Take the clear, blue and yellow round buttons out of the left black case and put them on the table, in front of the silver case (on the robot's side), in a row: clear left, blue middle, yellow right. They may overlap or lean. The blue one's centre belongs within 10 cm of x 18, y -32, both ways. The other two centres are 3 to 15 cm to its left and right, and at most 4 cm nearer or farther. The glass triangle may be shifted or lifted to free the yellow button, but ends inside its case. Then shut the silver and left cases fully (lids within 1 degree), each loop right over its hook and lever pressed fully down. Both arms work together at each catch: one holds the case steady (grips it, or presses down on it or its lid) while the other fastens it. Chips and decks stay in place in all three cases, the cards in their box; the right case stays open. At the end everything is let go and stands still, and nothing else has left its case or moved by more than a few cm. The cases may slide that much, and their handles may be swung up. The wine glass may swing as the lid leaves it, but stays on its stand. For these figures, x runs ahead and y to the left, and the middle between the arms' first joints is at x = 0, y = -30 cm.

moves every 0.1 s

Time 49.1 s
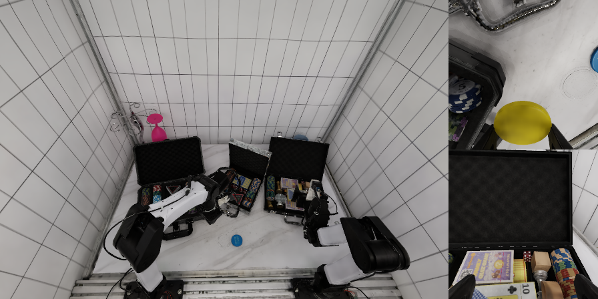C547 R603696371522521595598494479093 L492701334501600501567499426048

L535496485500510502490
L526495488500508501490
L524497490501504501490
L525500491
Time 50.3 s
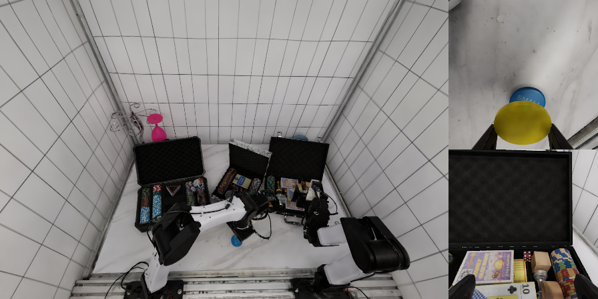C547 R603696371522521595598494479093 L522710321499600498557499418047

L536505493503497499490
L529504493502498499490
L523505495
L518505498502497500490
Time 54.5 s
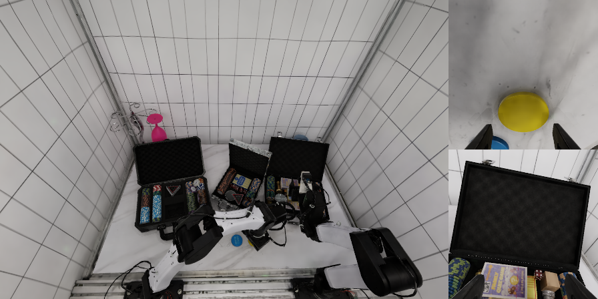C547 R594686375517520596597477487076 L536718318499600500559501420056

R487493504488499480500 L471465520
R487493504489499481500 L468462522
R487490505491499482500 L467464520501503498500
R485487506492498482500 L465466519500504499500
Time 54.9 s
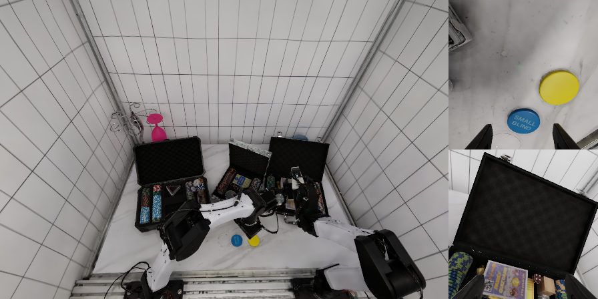C547 R588683377518525595591460494076 L527709327500600500561500421056

R490489504494499487500 L472474513500504500500
R490490504494499487500 L471476513500504500500
R489490504494499486500 L470474514500504499500
R484487506494498484500 L466469519501504498500
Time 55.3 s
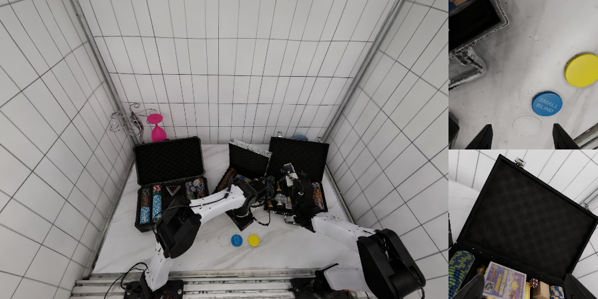C547 R583680379518527594586448499076 L519704332498600499561500421056

R488489505496499487500 L472472516501503498500
R489493506495499487500 L473474516504505499500
R488497506493499485500 L472477517507507501500
R483495508493498484500 L467475522509508501500
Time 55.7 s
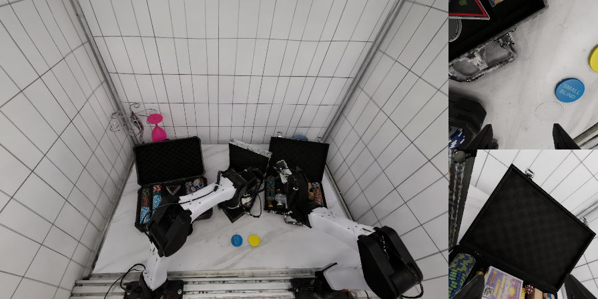C547 R578677381518528594579439503076 L511699338497600502559503420056

R487495506494499487500 L471478519508506501500
R488496505494499487500 L468480519509506502500
R487496506494499486500 L467483519509507503500
R482495508493498484500 L462483523510508504500
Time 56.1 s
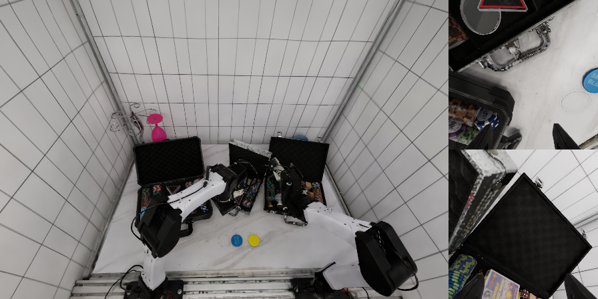C547 R574675382519530594572431508076 L503695344495600508557509418056

R486496506495499487500 L470484520509506502500
R487496506495499486500 L471483522510507502500
R487497506494499485500 L471483523510508502500
R482495508493498484500 L466482527512508502500
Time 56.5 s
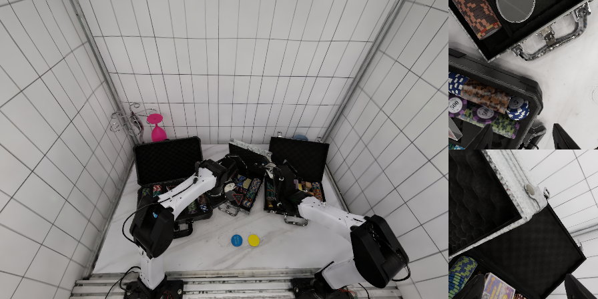C547 R567673385519532593561422514076 L492692351491598515553518417056

R485495506495498487500 L472483522510506501500
R486496505495498487500 L473482522511507502500
R486497505494499485500 L472482524511507502500
R482495508493498484500 L467481529513507502500
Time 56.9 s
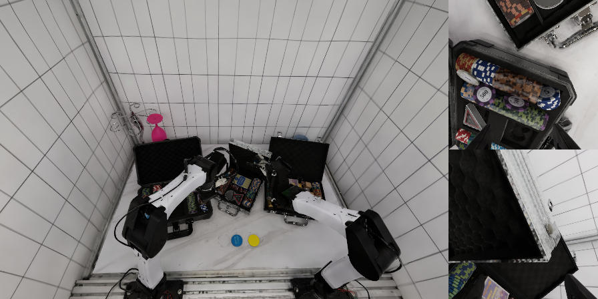C547 R562671388520533592551416519076 L482689358488597522549525416056

R486496506495499487500 L473483523511506502500
R487497505494499486500 L474482524512507502500
R486498505493499485500 L474481526512508502500
R481496507493498483500 L469480530513508502500
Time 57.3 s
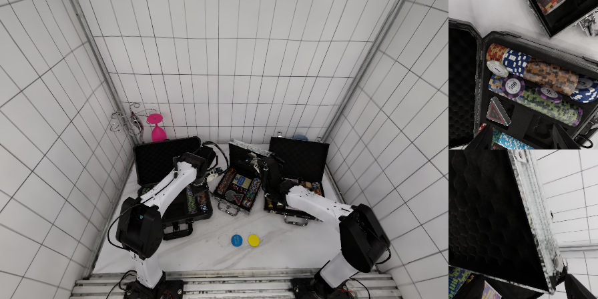C547 R556669390521535591541412524076 L473686365486595529545532417056

R486497504495498486500 L474481525512506502500
R487498503494498486500 L478480527513507502500
R487498504494498484500 L480480531513508503500
R481495508493498483500 L476479537515508503500
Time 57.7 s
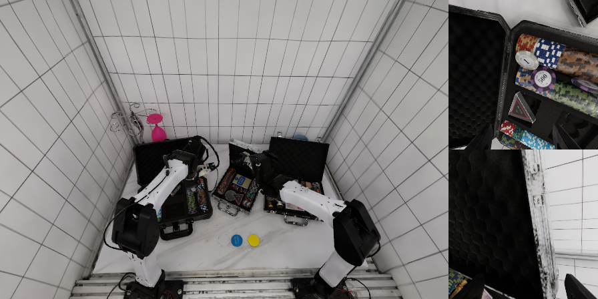C547 R550667392522536591529409529076 L464684372484592536540539417056

R485497505495498486500 L479480532513506502500
R487498504494499486500 L483479537515507503500
R489500503494499485500 L486479542516508503500
R484497506494498484500 L483479549517508504500
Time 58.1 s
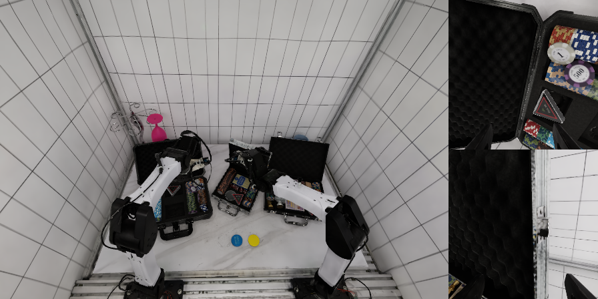C547 R545666395523537590517407533076 L458681381483588545535548419056

R488499503495498487500 L486483541514506503500
R494501500496500490500 L488485543514506504500
R500503498497501493500 L490484546515507504500
R501503499498501495500 L488482553516507504500
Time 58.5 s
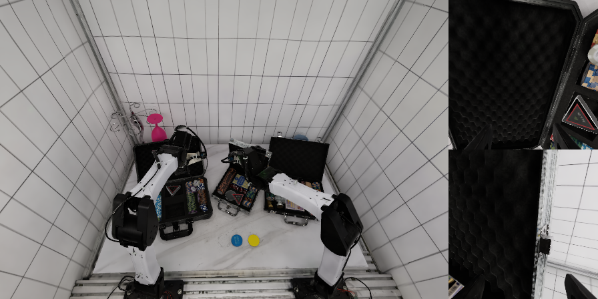C547 R542665395524537590510407536076 L454679390482584552530555422056

R500502499498501496500 L490483543514506503500
R500501500499501497500 L490481544515506504500
L491480546516507504500
L490479550517507504500
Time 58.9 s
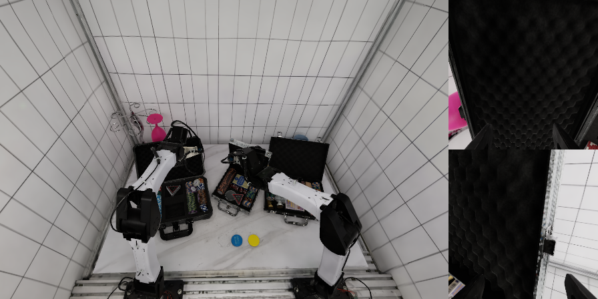C547 R543666395525538589508407537076 L449677403481577561523564427056

L491482544515506503500
L493482538513506502500
L495481534513506502500
L496481531512505501500
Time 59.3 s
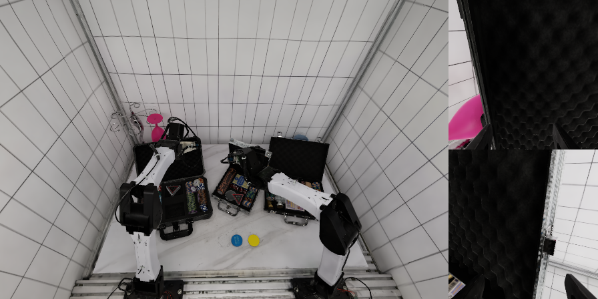C547 R543666395526538589508407537076 L446676412480572567518570431056

L497483528511505501500
L498484525510504501500
L499485522510504500500
L498485520510504500500
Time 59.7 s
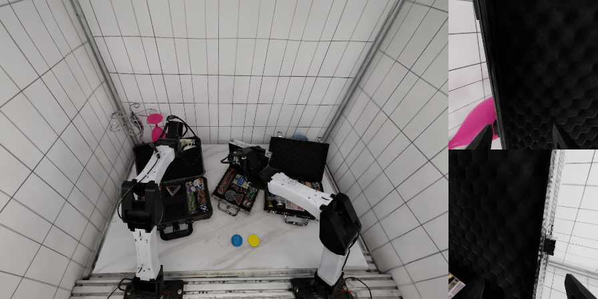C547 R543666395526538589508407537076 L445675416480569570516572433056

L498485520509504500500
L498484520509504500500
L499485519509503500500
L500486515508503499500
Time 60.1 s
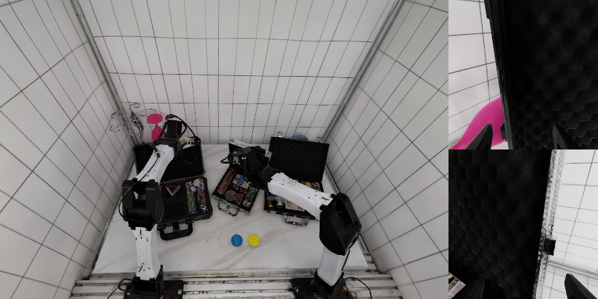C547 R543666395526538589508407537076 L444675419480567571514574434056

L500487513508503499500
L500486512507502499500
L500487511507502499500
L500487510507502499500
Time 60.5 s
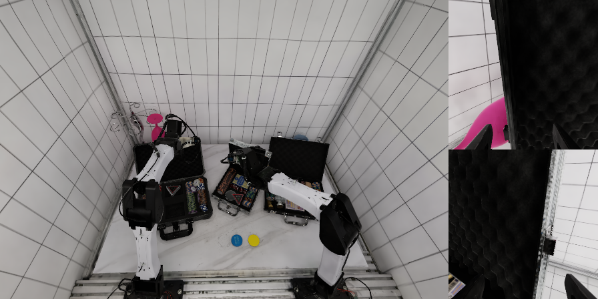C547 R543666395526538589508407537076 L444674420481566572514575435056

L500489509506502499500
L500490508506502499500
L500492506504501499500
L501495503
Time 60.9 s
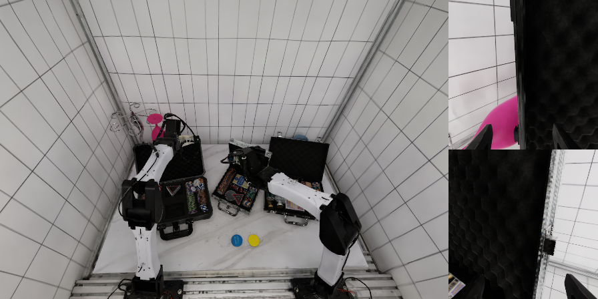C547 R543666395526538589508407537076 L444672422482563576513578438056

L501497501
hold
hold
hold
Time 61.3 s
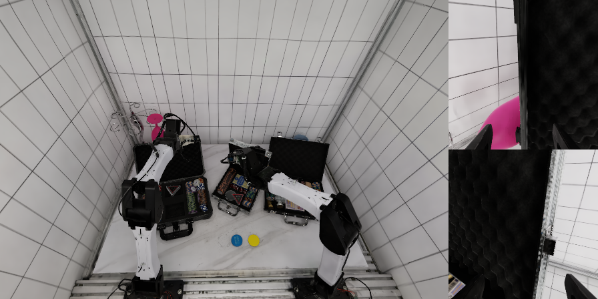C547 R543666395526538589508407537076 L444672422483563576513578439056

R502503506 L499504505500500500479
R503505511 L498508510500500500479
R505507515 L497511513500500500489
R503504512 L497511510
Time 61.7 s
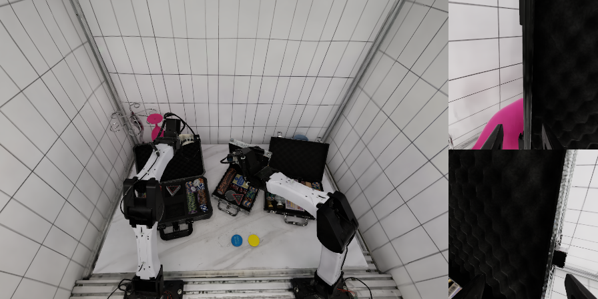C547 R542668397526538589507408537076 L443673425483562576513578439036

R504501511 L497511508
R503499510 L498507507
R502500511 L498506508
R503502511 L498508508
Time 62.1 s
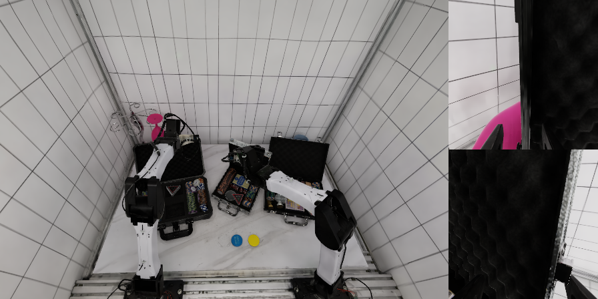C547 R543668399526538589507407537076 L443675426483562576513578439036

R504503511 L498509509
R504503511 L498510509
R503501509 L499508507
R502499506 L499505503
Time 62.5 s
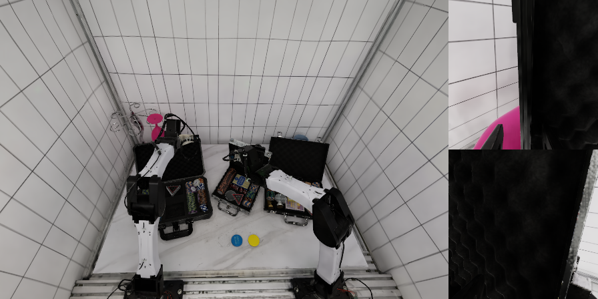C547 R544670402526538589507407537076 L443677429483562576513578439036

R500498504 L499503502
R500498503 L499502501
R500498503 L499502501
R500499503 L499503501
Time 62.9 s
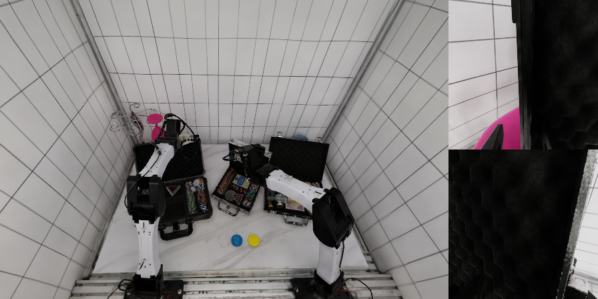C547 R544669402526538589507407537076 L442677429483562576513578439036

R501499502 L499503501
R501499502 L500503501
L500502501
hold
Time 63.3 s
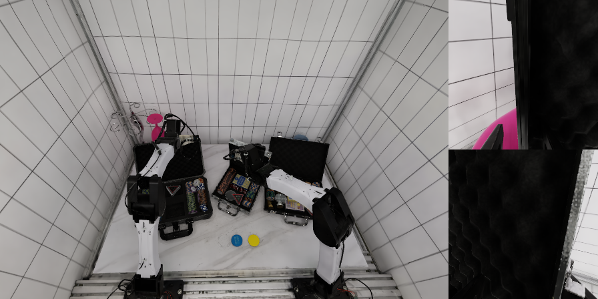C547 R544669403525538589508407537076 L442678429483563576513578439036

hold
hold
hold
R497505492 L500500499500500500495
R493509485 L500500500500500500495
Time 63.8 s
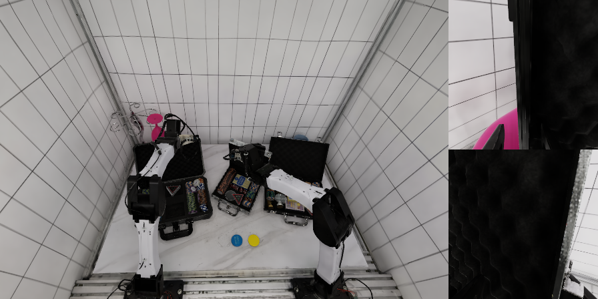C547 R544669403525538589508407537076 L442678429483563576513578439033

R489512474 L500500500500500500494
R486513465 L500500500500500500494
R483507457498501500500 L500500500500500500494
R481508452495501500500 L500500500500500500494
